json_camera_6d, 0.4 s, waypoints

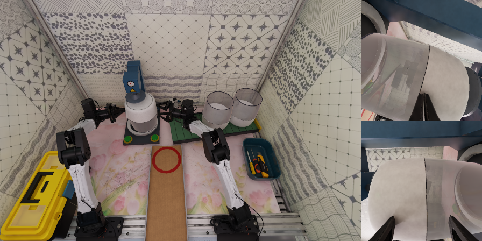R -130 -62 980, -98 -18 12, -2 65 76, 73. L -333 -63 976, 92 -26 30, -7 -86 -51, 4. Camera 889, 1 -63 -77
{"right": {"position": [-0.130, -0.062, 0.980], "rotation": [0.214, -0.740, 0.638, -0.022, 0.649, 0.760], "gripper": 0.073}, "left": {"position": [-0.333, -0.063, 0.976], "rotation": [-0.393, -0.447, 0.803, -0.074, -0.856, -0.512], "gripper": 0.004}}

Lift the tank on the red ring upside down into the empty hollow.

{"right": {"position": [-0.170, -0.061, 0.971], "rotation": [0.148, -0.771, 0.619, -0.030, 0.622, 0.782], "gripper": 0.074}, "left": {"position": [-0.313, -0.076, 0.972], "rotation": [-0.287, -0.495, 0.820, -0.056, -0.846, -0.531], "gripper": 0.004}}
